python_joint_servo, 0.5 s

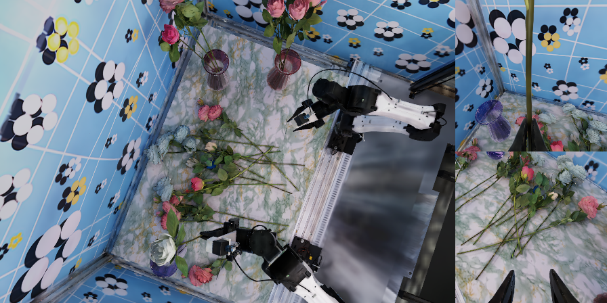R joints 5 55 56 -52 -32 -33, 242 -193 235, 49 58 -65, 77 -64 1, 35. L joints -26 83 101 -38 -42 -13, 400 232 446, 92 29 -25, 30 -95 -1, 4. Camera 405 40 1210, 2 -6 -100, -93 -36 0
right.servo_j([0.093, 0.956, 0.984, -0.900, -0.563, -0.582])
right.gripper.move(0.035)
left.servo_j([-0.459, 1.447, 1.769, -0.659, -0.737, -0.228])
left.gripper.move(0.004)

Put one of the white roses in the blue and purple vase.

right.gripper.move(0.036)
left.servo_j([-0.150, 1.546, 1.940, -0.365, -0.498, -0.040])
left.gripper.move(0.000)
